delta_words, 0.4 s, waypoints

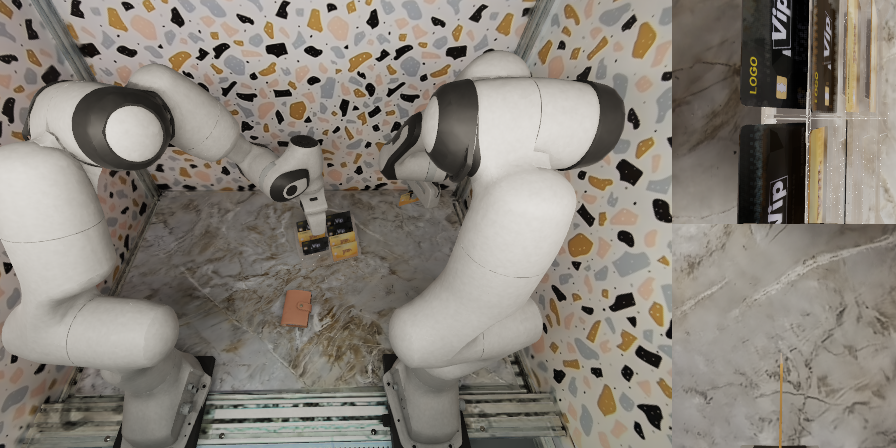R 257 694 717, 1 100 5, -35 -4 93, 1. L -63 740 638, 1 100 -4, 32 -5 -95, 5. Camera 868, 2 76 65, 100 -2 0

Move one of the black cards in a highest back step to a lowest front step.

R right 0 close 1 L left 1 up 1 near 1 tipaway 0 open 6
